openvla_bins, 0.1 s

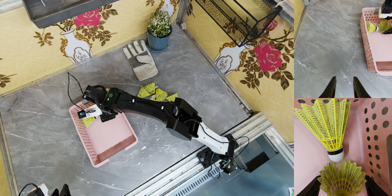R -217 60 739, -42 24 87, -36 -93 8, 71. L -287 310 503, -36 -39 85, 88 -45 17, 29. Camera 754, 1 -34 -94

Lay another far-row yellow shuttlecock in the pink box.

129 128 127 128 128 128 193 128 128 128 128 128 128 82
